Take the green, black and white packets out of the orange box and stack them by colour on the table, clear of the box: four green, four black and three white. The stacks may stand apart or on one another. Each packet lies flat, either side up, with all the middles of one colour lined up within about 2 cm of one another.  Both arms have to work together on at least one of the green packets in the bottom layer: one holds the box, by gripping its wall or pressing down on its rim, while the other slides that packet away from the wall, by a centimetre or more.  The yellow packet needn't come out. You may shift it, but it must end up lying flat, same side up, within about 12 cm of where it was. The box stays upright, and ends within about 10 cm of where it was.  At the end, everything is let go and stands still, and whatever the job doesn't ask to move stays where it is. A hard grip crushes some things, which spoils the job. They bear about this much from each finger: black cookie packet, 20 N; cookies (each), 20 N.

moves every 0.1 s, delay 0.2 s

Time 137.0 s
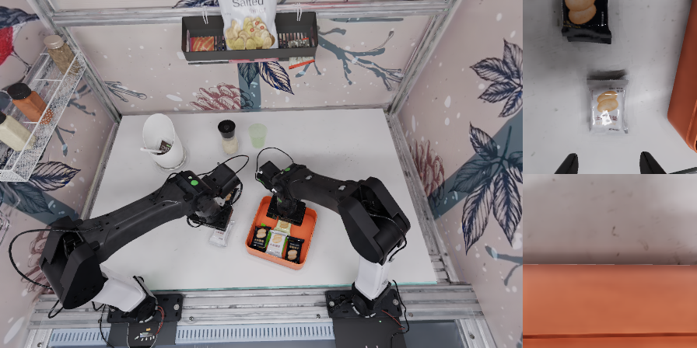C559 R516713333502600501595498469060 L464695325504599513595501468047

R500475501
R502461497499500500500
R505450494498500499500
R508445490497500498500
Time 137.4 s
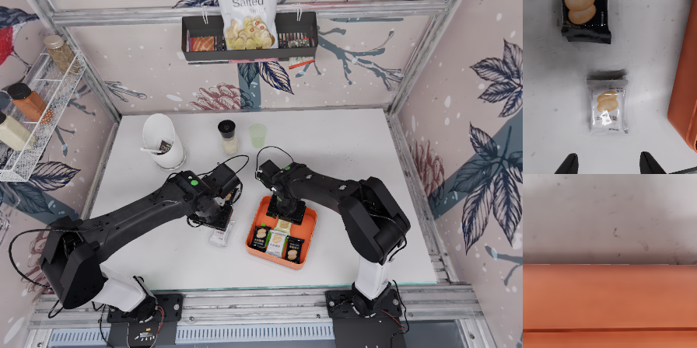C559 R516711334503600501595498468060 L464695325504599513595501468047

R520448494499500500500 L511501498
R530455499501500501500 L521501495498501501500
R530467499 L522502495
R534478498 L529505491496500502500
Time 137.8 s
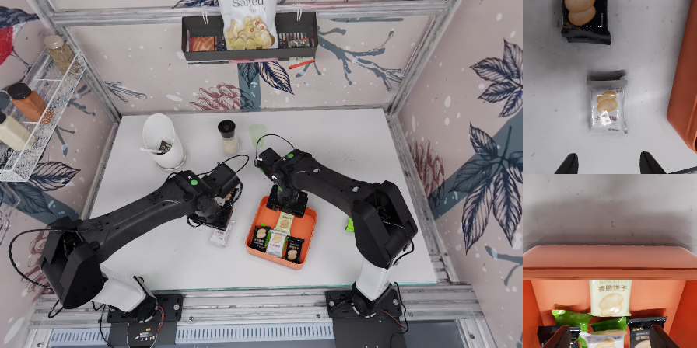C559 R520697335502600501595498468060 L465694326504599514595500468047

R537488496 L532507487495499503500
R541494495500497501500 L538506486495499503500
R545495496 L541506485495499503500
R543495497501496501500 L540507484494499503500
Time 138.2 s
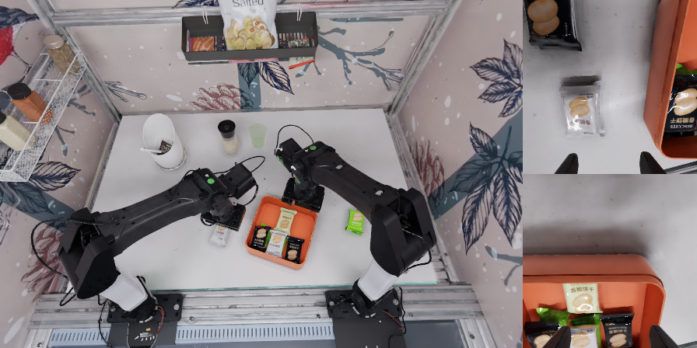C559 R532694336502600501594498466060 L477694324504599511594500465047

R538496498502495501500 L537507484494498504500
R531496498502495501500 L536507484494498504500
R523496500503495502500 L531508484494498504500
R517495501503496502500 L526508485494498504500
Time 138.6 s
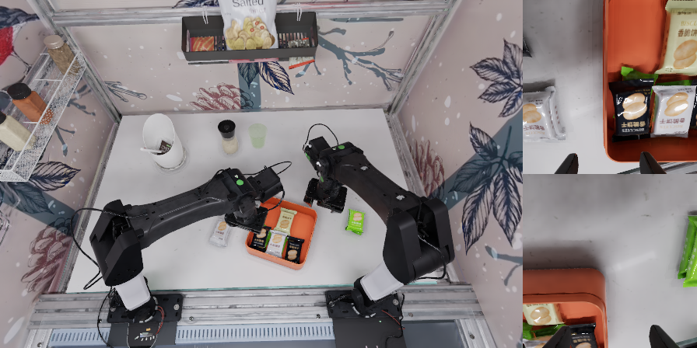C559 R547695335503600499594497466060 L492694321504600507593499464047

R513495501503496501500 L520508485495499505500
R509494500503497501500 L513508487496499505500
R504494499503498501500 L510509488496499505500
R501494499503498501500 L508509489496499505500
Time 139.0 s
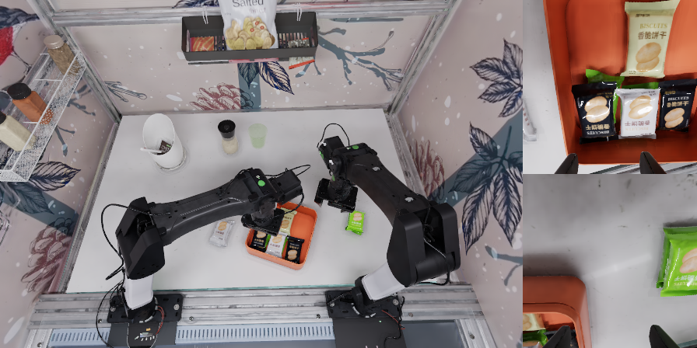C559 R551695336502600499594498467060 L500694319504600505593498464047

R500494499503499501500 L508509490496499505500
R500494499503499501500 L507509490497500504500
R500494499 L506509489497500504500
R500494500 L506509489497500504500
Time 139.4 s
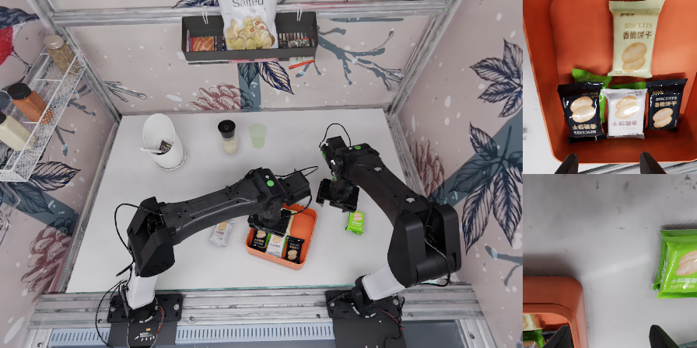C559 R552695335502600500595498468060 L503694319503600503594499465047

R499497500 L508509490497500504500
L506510491497500504500
L502511492497500504500
L499510492498499504500
